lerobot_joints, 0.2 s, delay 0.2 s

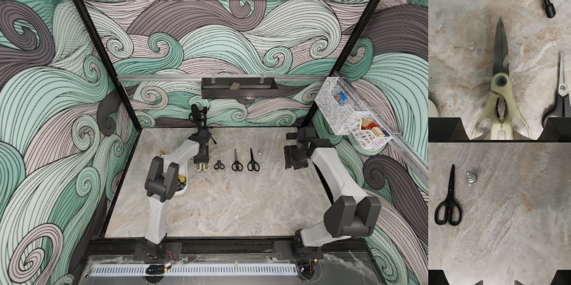R joints -2 88 80 -59 -1 -2, 317 -314 157, 40 0 -92, 0 -100 0, 41. L joints -24 122 98 -45 -8 -23, 420 126 42, 38 -1 -93, 1 -100 2, 28. Camera -124 62 878, 65 -1 -76, -1 -100 0
{"right_j1.pos": -2.0, "right_j2.pos": 87.5, "right_j3.pos": 80.1, "right_j4.pos": -59.0, "right_j5.pos": -1.0, "right_j6.pos": -2.0, "right_grip.pos": 55, "left_j1.pos": -23.6, "left_j2.pos": 122.1, "left_j3.pos": 97.8, "left_j4.pos": -45.3, "left_j5.pos": -8.1, "left_j6.pos": -23.1, "left_grip.pos": 38}

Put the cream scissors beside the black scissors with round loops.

{"right_j1.pos": -2.0, "right_j2.pos": 87.5, "right_j3.pos": 80.1, "right_j4.pos": -59.0, "right_j5.pos": -1.0, "right_j6.pos": -2.0, "right_grip.pos": 55, "left_j1.pos": -23.7, "left_j2.pos": 123.8, "left_j3.pos": 95.6, "left_j4.pos": -44.4, "left_j5.pos": -8.1, "left_j6.pos": -22.5, "left_grip.pos": 58}
